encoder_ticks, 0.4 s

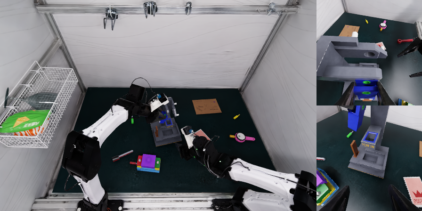R joints 48 66 30 3 15 10, 261 -74 139, 73 44 -53, 51 -86 -1, 64. L joints -24 100 84 -32 41 36, 373 23 213, 19 -80 -57, -97 -24 1, 38. Camera -121 56 877, 64 -1 -77, -1 -100 1
2598,2801,2392,2083,2214,2157,64,1774,3187,2999,1689,2512,2463,38

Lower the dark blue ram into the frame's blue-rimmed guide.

2598,2801,2392,2081,2214,2157,65,1755,3205,2982,1778,2520,2417,24
